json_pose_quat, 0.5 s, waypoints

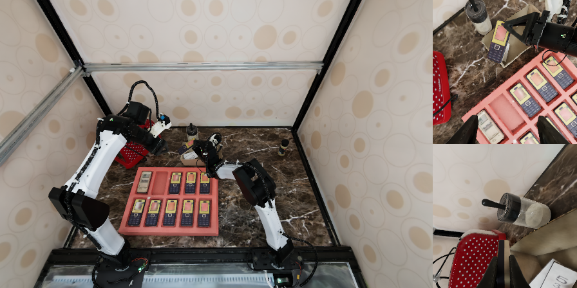R 518 39 125, 87 43 -23, -4 -41 -91, 14. L 378 169 270, 37 -31 -87, -64 -77 0, 64. Camera -129 -55 885, 64 -1 -77, -1 -100 0
{"right": {"position": [0.518, 0.039, 0.125], "rotation": [0.461, -0.729, 0.289, -0.415], "gripper": 0.014}, "left": {"position": [0.378, 0.169, 0.270], "rotation": [0.084, 0.910, -0.331, 0.236], "gripper": 0.064}}

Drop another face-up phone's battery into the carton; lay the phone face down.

{"right": {"position": [0.517, 0.037, 0.122], "rotation": [0.550, -0.632, 0.470, -0.278], "gripper": 0.000}, "left": {"position": [0.378, 0.170, 0.270], "rotation": [0.082, 0.911, -0.330, 0.232]}}
